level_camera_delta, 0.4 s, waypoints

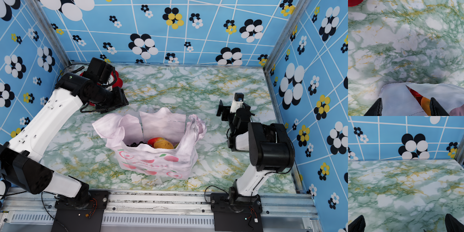R 278 796 554, 5 24 97, 100 0 -5, 92. L -199 668 452, 27 90 34, 93 -34 16, 55. Camera 900, 1 86 52, 100 -1 0

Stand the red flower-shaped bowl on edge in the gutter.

R500500500500500500501 L439543532505439486499
